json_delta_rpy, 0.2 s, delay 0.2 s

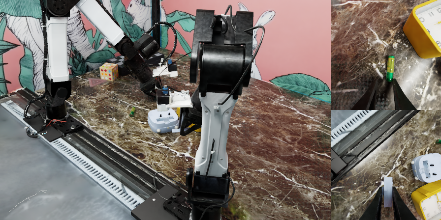R 151 -110 88, -25 35 -90, 67 74 10, 20. L 338 154 19, 38 -43 -82, -71 -70 3, 30. Camera -406 -567 579, 62 59 -51, 69 -73 0

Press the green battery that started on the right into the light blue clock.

{"right": {"grip": 0.19}, "left": {"position": {"x": -0.2, "y": -0.2, "z": -0.4}, "rotation": {"roll": -0.1, "pitch": 0.2, "yaw": -0.2}, "grip": 0.33}}
